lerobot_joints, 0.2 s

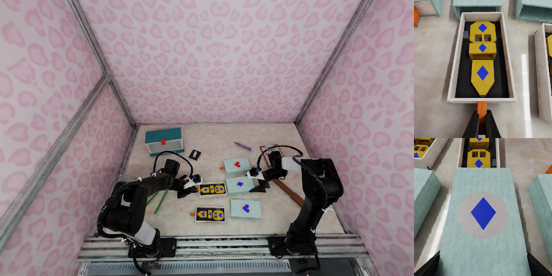R joints 2 110 57 -42 -51 -97, 285 -162 25, -9 78 -62, 99 11 0, 80. L joints -13 90 38 -20 42 64, 247 128 36, 6 -71 -71, -100 -10 2, 9. Camera -112 66 893, 64 0 -77, -1 -100 0
{"right_j1.pos": 1.9, "right_j2.pos": 109.5, "right_j3.pos": 56.9, "right_j4.pos": -42.4, "right_j5.pos": -51.4, "right_j6.pos": -97.1, "right_grip.pos": 87, "left_j1.pos": -13.4, "left_j2.pos": 89.9, "left_j3.pos": 38.3, "left_j4.pos": -20.2, "left_j5.pos": 42.3, "left_j6.pos": 63.7, "left_grip.pos": 9}

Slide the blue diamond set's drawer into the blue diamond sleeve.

{"right_j1.pos": 1.9, "right_j2.pos": 109.5, "right_j3.pos": 56.9, "right_j4.pos": -42.4, "right_j5.pos": -51.4, "right_j6.pos": -97.1, "right_grip.pos": 42, "left_j1.pos": -14.4, "left_j2.pos": 88.3, "left_j3.pos": 40.6, "left_j4.pos": -23.5, "left_j5.pos": 39.8, "left_j6.pos": 62.2, "left_grip.pos": 0}
